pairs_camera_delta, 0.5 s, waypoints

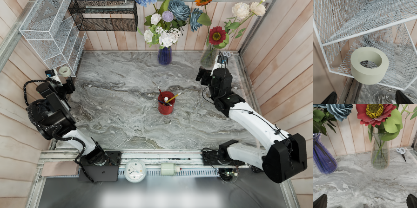R 262 -164 803, 7 -69 72, 99 14 4, 94. L -502 -131 905, -18 -71 69, 98 -20 5, 71. Camera 881, 0 -48 -88

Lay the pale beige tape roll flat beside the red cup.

R: position x=+0 y=+0 z=+0 | L: position x=+0 y=-10 z=-14 rotation rx=+2.8 ry=-1.4 rz=+1.1 grip=+1
